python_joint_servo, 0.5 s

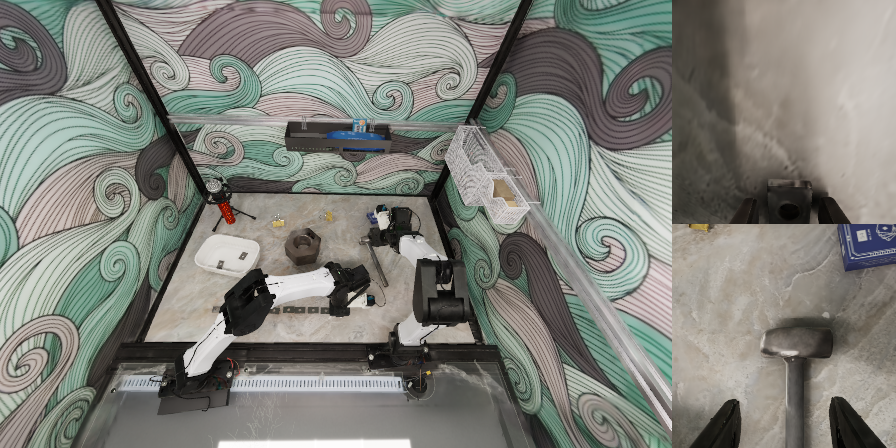R joints -7 89 52 -13 -16 -7, 400 -303 122, 65 20 -73, 16 -98 -13, 45. L joints -70 136 107 -57 2 28, 165 -140 17, 0 -10 -100, -99 13 -1, 34. Camera -146 -61 882, 62 -10 -77, -12 -99 3
right.servo_j([-0.120, 1.547, 0.908, -0.225, -0.277, -0.117])
right.gripper.move(0.045)
left.servo_j([-1.213, 2.365, 1.873, -0.991, 0.035, 0.486])
left.gripper.move(0.034)

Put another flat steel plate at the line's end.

left.servo_j([-1.141, 2.189, 1.792, -1.083, 0.035, 0.433])
